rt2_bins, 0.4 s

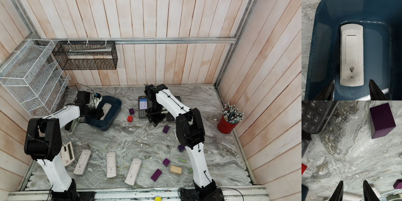R 361 -85 88, -14 15 -98, -74 -67 0, 32. L 462 256 59, 49 -17 -85, -34 -94 0, 56. Camera -138 -68 891, 64 -1 -77, -2 -100 -1

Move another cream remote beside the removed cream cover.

0 128 128 128 128 128 128 167 115 118 152 129 127 133 105
